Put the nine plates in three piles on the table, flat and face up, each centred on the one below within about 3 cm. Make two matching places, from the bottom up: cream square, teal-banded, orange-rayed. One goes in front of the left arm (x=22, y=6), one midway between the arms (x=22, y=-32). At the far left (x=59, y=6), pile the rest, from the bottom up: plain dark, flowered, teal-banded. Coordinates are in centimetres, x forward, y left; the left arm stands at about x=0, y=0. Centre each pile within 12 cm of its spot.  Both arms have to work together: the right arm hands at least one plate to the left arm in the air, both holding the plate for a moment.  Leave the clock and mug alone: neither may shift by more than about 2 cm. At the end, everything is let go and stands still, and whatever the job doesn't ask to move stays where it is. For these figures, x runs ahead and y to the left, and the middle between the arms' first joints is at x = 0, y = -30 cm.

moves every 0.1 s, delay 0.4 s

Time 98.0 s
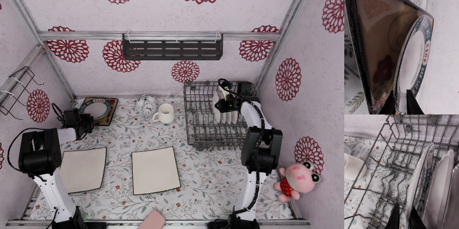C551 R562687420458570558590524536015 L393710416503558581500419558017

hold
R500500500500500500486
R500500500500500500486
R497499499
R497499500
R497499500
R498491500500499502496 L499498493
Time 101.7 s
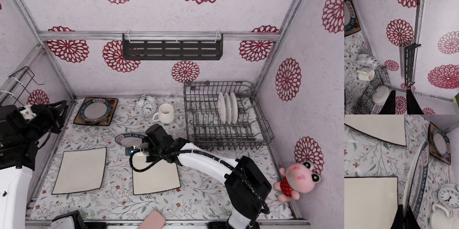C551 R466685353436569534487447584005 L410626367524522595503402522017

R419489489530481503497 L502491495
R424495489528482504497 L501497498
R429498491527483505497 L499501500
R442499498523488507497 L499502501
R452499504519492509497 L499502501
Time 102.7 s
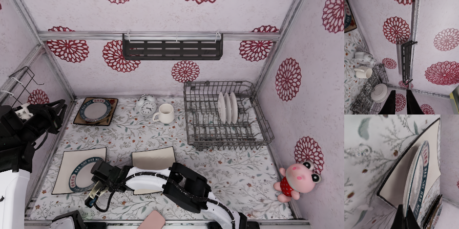C551 R420710330433570524437429530005 L411622364526519595503402519017

R486478514505504510496
R486477514505504510497
R486478514505504510496
R486477512505503510497
R487477510504502509497
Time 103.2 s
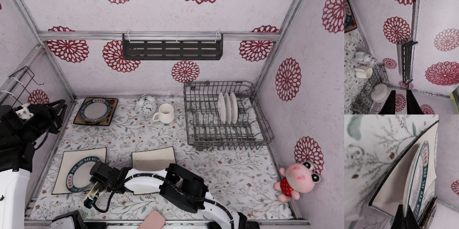C551 R418711331431567525438426526005 L411622364526520595503402520017

R488478508503501509497
R490481506502501507497
R494488504501501505497
R499495503
R502499502
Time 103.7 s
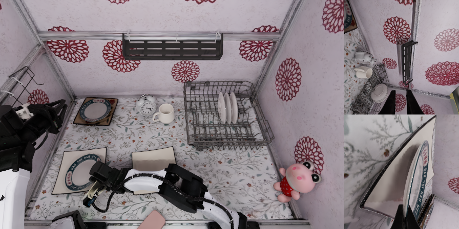C551 R416710333429564529441423525005 L411622364526520595503402520017

R502501501
R502501500
R502501499
R502501499
R502502499
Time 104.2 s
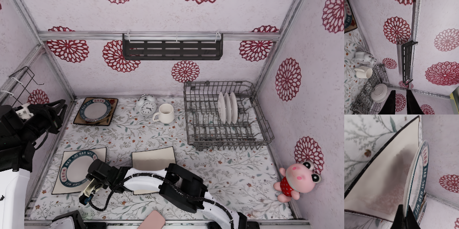C551 R413705334425559531446419523005 L411622364526520595503402520017

R502502498
R502501499
R502502499
R502502498
R498508501
R495514503
R491524506
R487532508
R489530508
R491522506
R494510504
R496509502
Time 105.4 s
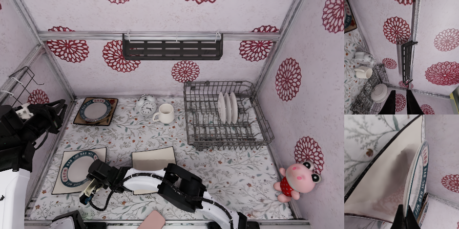C551 R413709335426560531445420524005 L411622364526520595503402520017

R497509502500499500514
R497509502500499499514
R498510501500499499512
R500513500
R501515499499499497500
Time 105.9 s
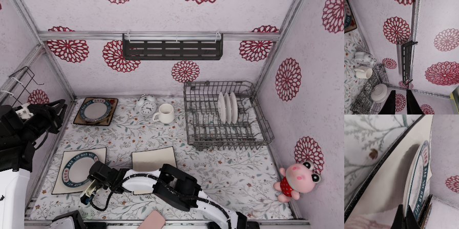C551 R411714336426559531446419524005 L411622364526520595503402520017

R502515499499499496500
R502510499499499497500
R502504498
R501501498
R501501498
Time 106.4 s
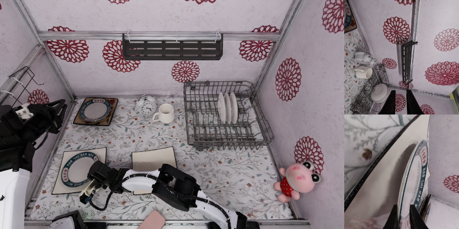C551 R410715337425558532447418524018 L411622364526520595503402520017

hold
hold
hold
hold
hold
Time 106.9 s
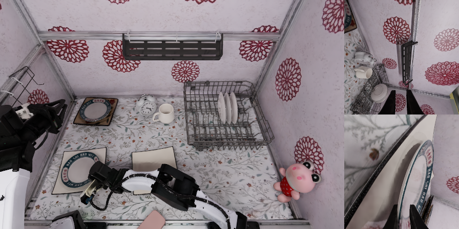C551 R410716337426559531446419524018 L411622364526520595503402520017

R506496497
R512494495
R521490491
R526480489
R526471490
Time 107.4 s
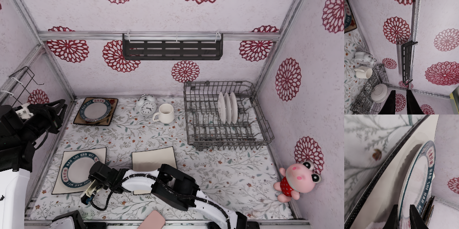C551 R411717337426560531445420524018 L411622364526520595503402520017

R520462493500501502500
R523453501498505504500
R532452507494508503500
R551456517488515503500
R565460526483520503500
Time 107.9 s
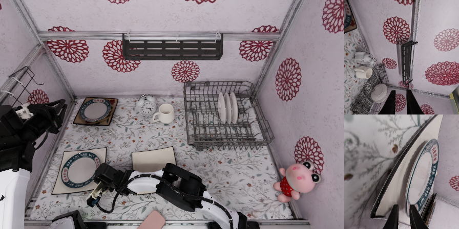C551 R418716334427562530444421525018 L411622364526520595503402520017

R576469530479524504500
R578474530478525505500
R578481528477526506500
R578486525476526506500
R578489524476526507500
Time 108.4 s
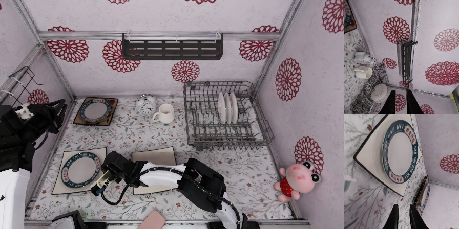C551 R432695341428559536454420538018 L411622364526520595503402520017

R579490523476526508500
R579491522477526509505
R578492521477526510505
R577494519477526510500
R576496517477525511500
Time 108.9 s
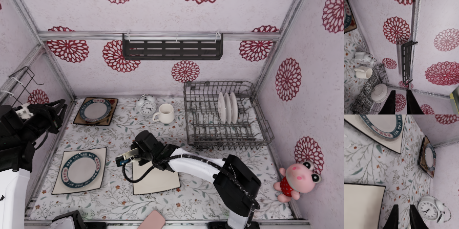C551 R463684356436562546480429568018 L411622364526520595503402520017

R575497516478525511500
R575498514478525512500
R573498513478525513500
R572495514479526514500
R569490515481526515500
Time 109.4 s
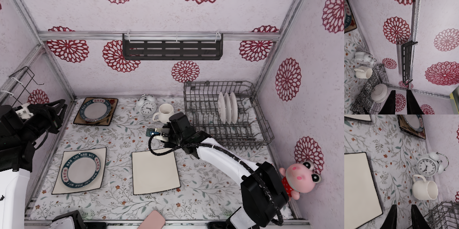C551 R494677371445563554518446582022 L411622364526520595503402520017

R567486517483526515500
R566489517483525516500
R566495518482525516500
R566503519481526517500
R565507520481526518500
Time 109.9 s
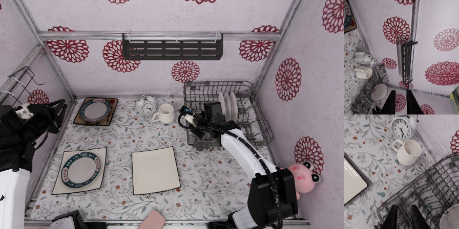C551 R527673383457568560556469577022 L411622364526520595503402520017

R560509521483525518500
R555511524484525518500
R539518524486520516500
R527524524488517514500
R510526517491511510500
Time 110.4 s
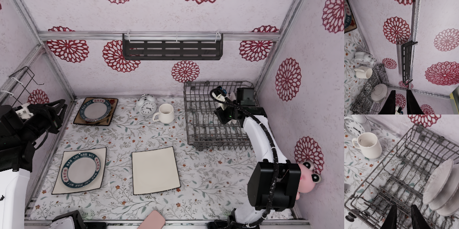C551 R554667394466569564583489555022 L411622364526520595503402520017

R501523512493507508500
R497513506496503505500
R497505504499502503500
R497502502
R497502501
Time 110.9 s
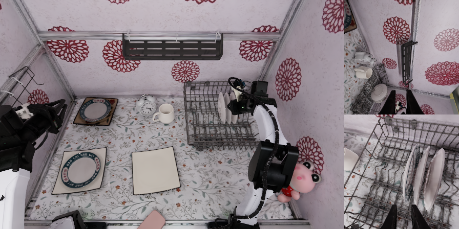C551 R573673406473573563595510530022 L411622364526520595503402520017

R497503500
R496503499
R496503499
R497503499
R497504498
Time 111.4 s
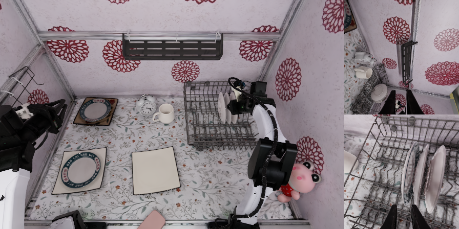C551 R574675408472573563595512528022 L411622364526520595503402520017

R497504498
R498504499
R498503498
R499503499
R500502499
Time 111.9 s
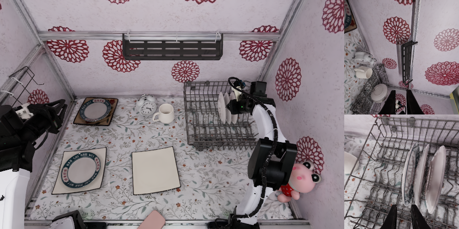C551 R573675408472573563595513527022 L411622364526520595503402520017

hold
hold
hold
R498506505
R495512510
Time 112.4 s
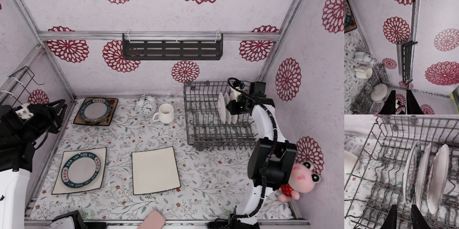C551 R573675408472573562595513528022 L411622364526520595503402520017

R492520517
R491526522
R494523521
R497516518500501500500
R500510515500499502500
R499513513499496504500
R498514509497494506492
R499505506499494506492
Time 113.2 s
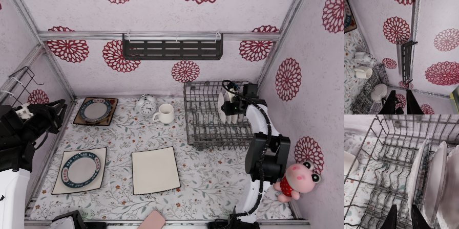C551 R569683413469573561594515529022 L411622364526520595503402520017

R499493504501495504495
R498491502502496503500
R498492501502497502500
R499493501501497501500
R499494502501497501500
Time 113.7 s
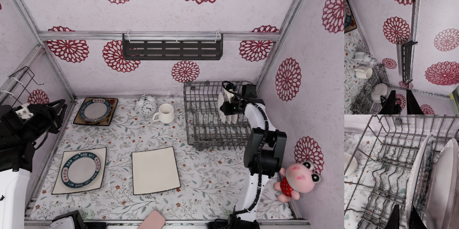C551 R568688416464573558593521531015 L411622364526520595503402520017

R499494502
R499497501
hold
hold
hold
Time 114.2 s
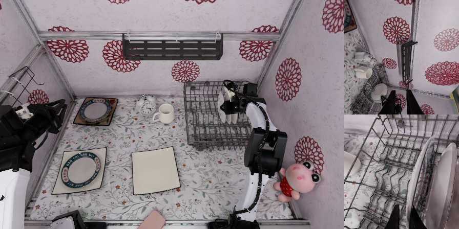C551 R568687417461572558592522534015 L411622364526520595503402520017

hold
R500500500500501500485
R500500500500501500485
R497499500
R496499500
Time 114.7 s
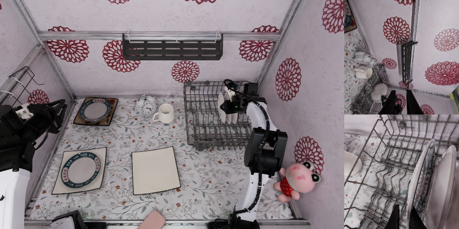C551 R568686417460572558591522535015 L411622364526520595503402520017

R496499500
R497491500501499501497
R498483500501499503497
R497469500501499505497
R496455499501499506497
R493442497506499505497
R493437496509499504497
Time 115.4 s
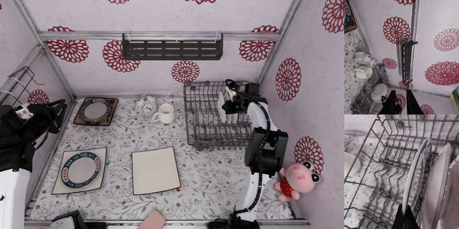C551 R570687417461572558591523533004 L411622364526520595503402520017

R491438485514499502497
R490428476520499500497
R484418463527498498497
R480413458532497495497
R472429458535490491497
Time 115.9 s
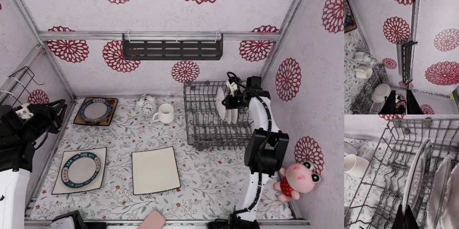C551 R567677416457571556590528534004 L411622364526520595503402520017

R468447460535483487497
R466470467535477482497
R467485471534474480497
R467492474535472479497
R467491474536471478497
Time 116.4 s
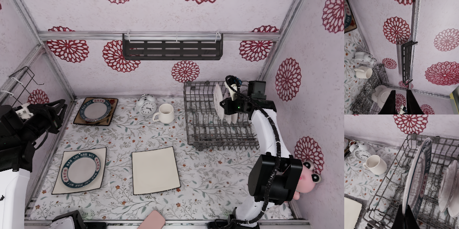C551 R557659397455560566588516545004 L411622364526520595503402520017

R466489475538470479497
R465488474539469479497
R465490474540468480497
R465493474539469481497
R465497474539469482497
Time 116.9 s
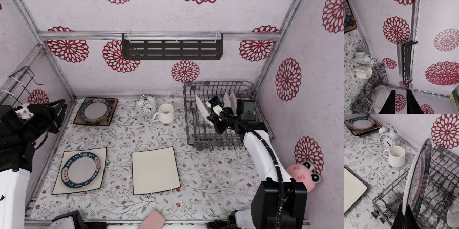C551 R541665381443555561566486574004 L411622364526520595503402520017

R465498473538469483497
R465500473538469484497
R466501473538469484497
R466505473537469485497
R467509473536470486497
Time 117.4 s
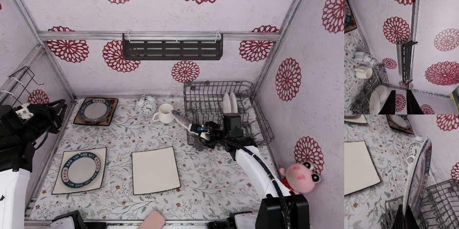C551 R526673367431552550524451584004 L411622364526520595503402520017

R470516474535470486497
R472522475534471486497
R476528480533474487497
R478534484530477488497
R484536493525483491497
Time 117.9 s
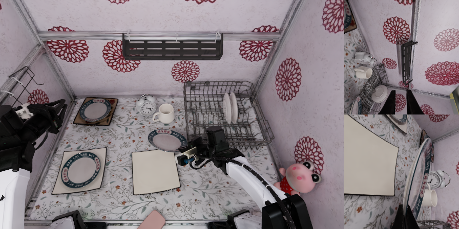C551 R510683351423554532477428565004 L411622364526520595503402520017

R489532501521489495497
R494519510518495499497
R496508515516499502497
R497495517514501504497
R497490517512502504497
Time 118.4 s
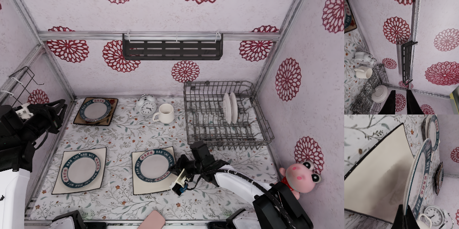C551 R501701336423562516445423533004 L411622364526520595503402520017

R498489515509502504497
R499491513508503503497
R500492512507503503497
R500492511506503503497
R500493510505503502497
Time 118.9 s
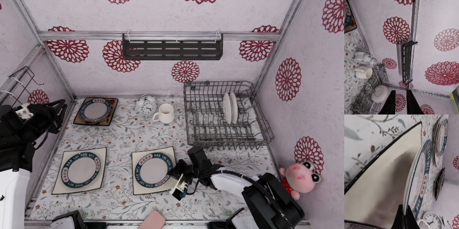C551 R500707336424562517442422523004 L411622364526520595503402520017

R500494507504502502497
R500496505502501501497
R501497503
R501498502
R501498501
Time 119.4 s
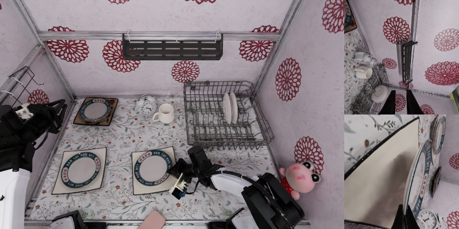C551 R499706338423560521443420520004 L411622364526520595503402520017

hold
hold
hold
hold
hold
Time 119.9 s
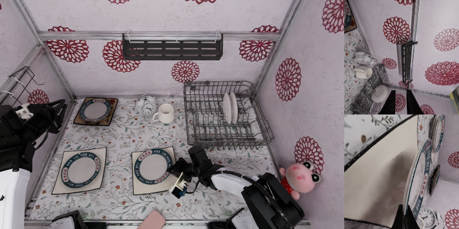C551 R499706339423559522444420519004 L411622364526520595503402520017

hold
R499498500
R499498500
R499498500
R500505501
R500512502
R501521502
R502531501
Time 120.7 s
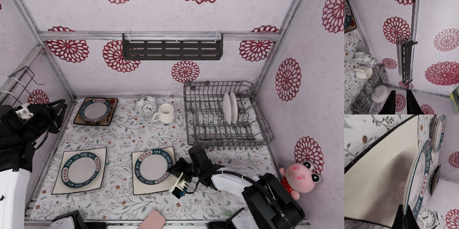C551 R500706339423560522444420520004 L411622364526520595503402520017

R503531498
R501525497
R499513498
R498506498
R500506496500499500515
R501508494499499500515
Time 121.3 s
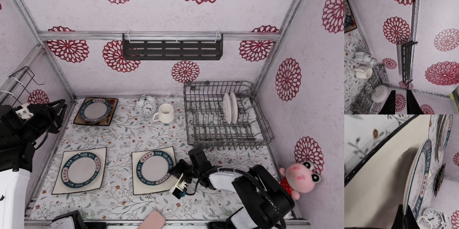C551 R501713340424561522443421521004 L411622364526520595503402520017

R502510493498499499512
R503512492497499498500
R504513491496500497500
R504513492496500497500
R503510495497500498500
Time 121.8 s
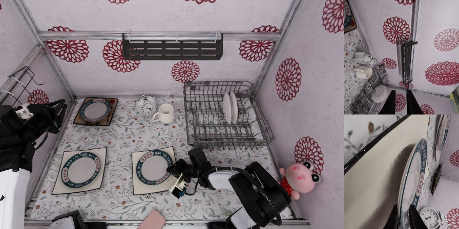C551 R499712342422557524445418517017 L411622364526520595503402520017

R502507497
R501503499
hold
hold
hold
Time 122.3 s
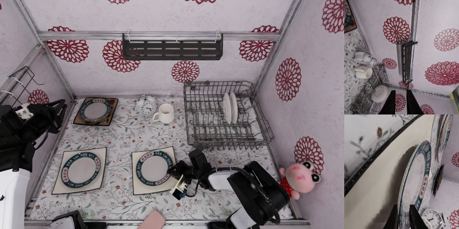C551 R500715340422559523444419519018 L411622364526520595503402520017

R507497498499501500500
R514495496
R521490493497502500500
R525485492496503501500
R521481492495503502500
R519483489492502501500
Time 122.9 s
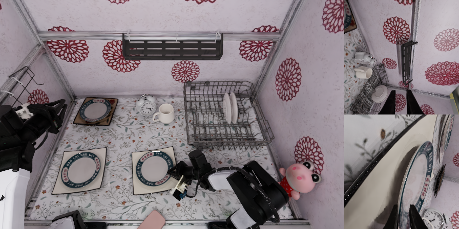C551 R501715340423560522444420520018 L411622364526520595503402520017

R517483492489504500500
R517478498487507501500
R523471511484514504500
R530467520480521507500
R537471526476527509500
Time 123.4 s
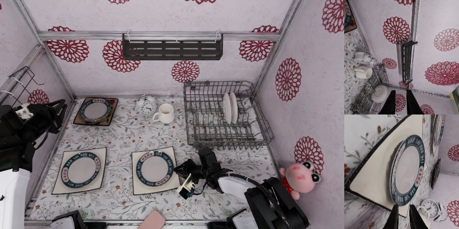C551 R508707339422557526448418523018 L411622364526520595503402520017

R538475527473529511500
R539478528472531512500
R539478530471531514500
R539480531471532515505
R540482531471532516505
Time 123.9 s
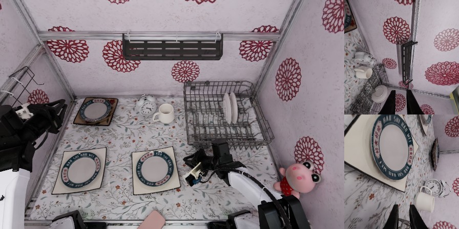C551 R520696348425556535462420547018 L411622364526520595503402520017

R540482531472532516500
R540482532472533516500
R541482532473533517500
R542483532473534517500
R545485533473535516500
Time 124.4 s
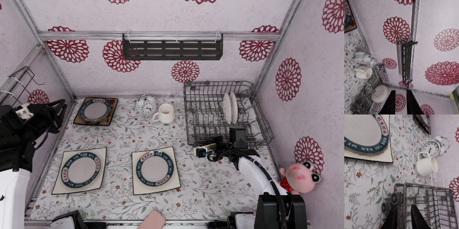C551 R537687363434556549500434575022 L411622364526520595503402520017

R546486533473536516500
R546488533474536516500
R547489532474537516500
R547490532474538517500
R547492533475538517500
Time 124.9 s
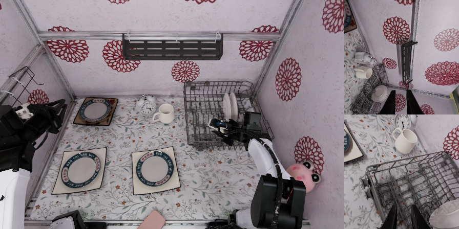C551 R552678378444558558543461581022 L411622364526520595503402520017

R544496532476537516500
R541500531477536515500
R531508529480531513500
R524514527483527511500
R515518519487519507500
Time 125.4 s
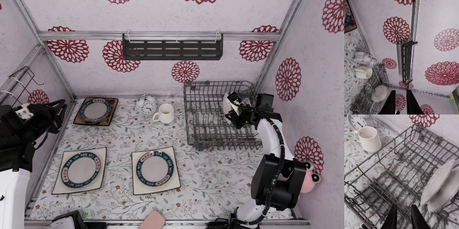C551 R568672393456564564576488564022 L411622364526520595503402520017

R509517514491514504500
R506510507494509502500
R504503505497506500500
R503499504499504499500
R504498503499503498500
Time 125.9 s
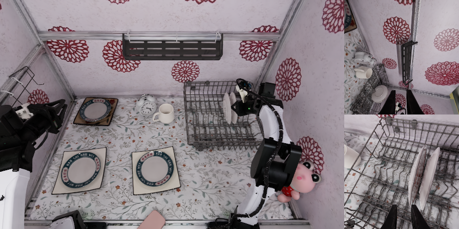C551 R578674406467570563593512536022 L411622364526520595503402520017

R504498503500502498500
R503498503
R502499503
R502500502
hold
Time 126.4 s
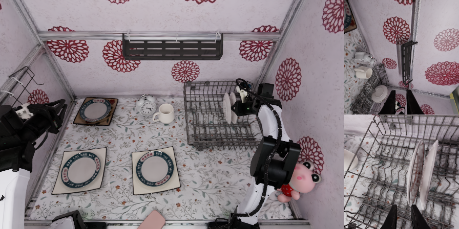C551 R579676407469572562594516529022 L411622364526520595503402520017

hold
R500502499
hold
hold
R498507504
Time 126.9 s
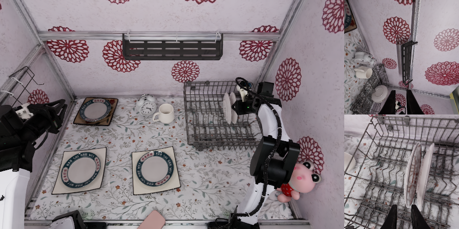C551 R580676408471572563595514528022 L411622364526520595503402520017

R496513509499500501500
R493520516
R490522522501499501500
R492516521502499502500
R494509519503499502500
R497502515504497504500
R497498513504495506500
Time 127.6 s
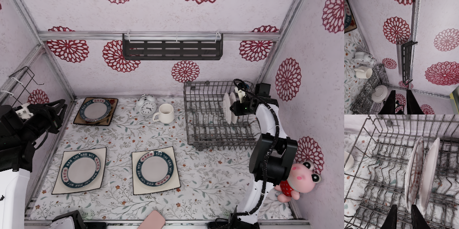C551 R578682410470574560595517528022 L411622364526520595503402520017

R496497510503493507492
R496497506502492508492
R496497501501494506495
R497497498501495505500
R497498497501496503500
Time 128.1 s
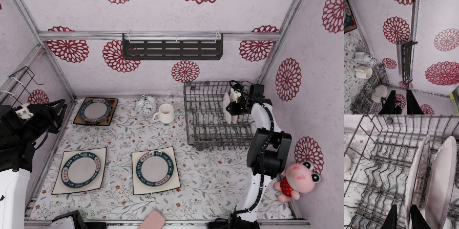C551 R576687416466573559594520529021 L411622364526520595503402520017

R498497498501497503500
R498498498501497503500
R498498498501497502500
R498498499
R498499500
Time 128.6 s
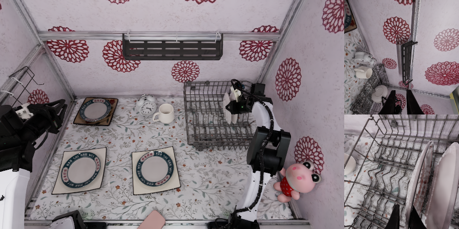C551 R576687417461572558592523533015 L411622364526520595503402520017

R498499500
hold
hold
hold
R499500500500500500486
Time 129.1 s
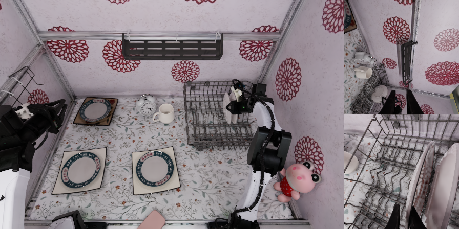C551 R576687417459571557590525535015 L411622364526520595503402520017

R500500500500500500486
R497499500
R494500500
R495500500
R496492500500499503496
